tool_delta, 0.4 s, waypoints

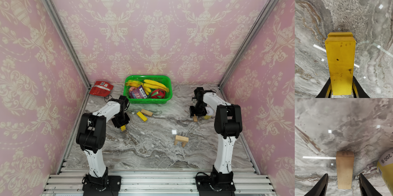R 343 872 526, 0 100 -1, 100 0 3, 53. L -171 853 438, -2 100 -3, 85 3 52, 29. Camera 897, 0 78 62, 100 0 0

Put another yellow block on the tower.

R504501509499501500501 L500498500497501501471
